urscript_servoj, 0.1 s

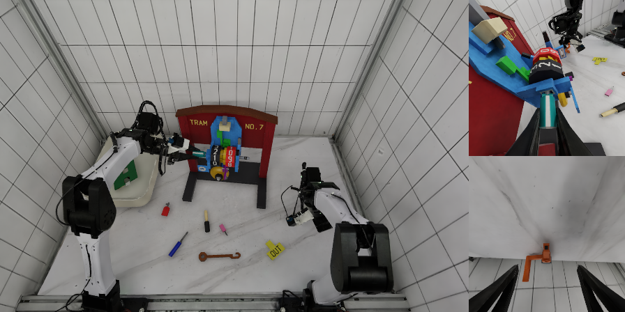R joints -1 88 54 -46 25 -107, 283 -382 65, 15 -43 -89, 97 24 5, 86. L joints -10 120 109 -47 67 84, 443 70 225, 3 -94 -34, -90 12 -41, 22. Camera -120 -62 880, 64 0 -76, 0 -100 0
servoj([-0.0180, 1.5308, 0.9352, -0.7986, 0.4315, -1.8617]) # right
rq_move(18) # right
servoj([-0.1799, 2.1028, 1.8944, -0.8276, 1.1638, 1.4587]) # left
rq_move(196) # left

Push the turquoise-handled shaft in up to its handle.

rq_move(17) # right
servoj([-0.1801, 2.1908, 2.0566, -1.0350, 1.1750, 1.4424]) # left
rq_move(255) # left
